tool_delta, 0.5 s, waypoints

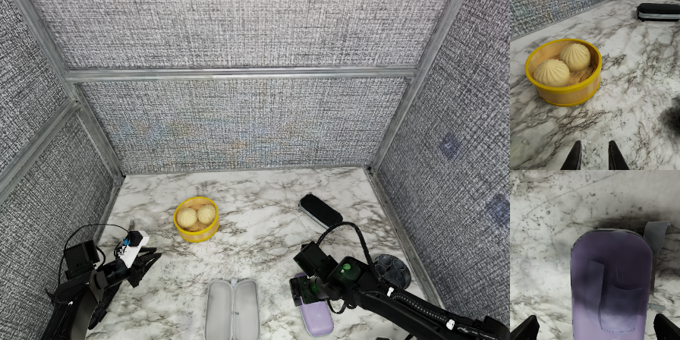R 164 782 264, -13 97 22, 97 8 21, 92. L -294 722 346, 59 45 67, 75 0 -66, 21. Camera 864, 0 72 69, 100 -1 0

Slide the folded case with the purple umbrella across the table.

R502514503491498497501 L500500500500500500501
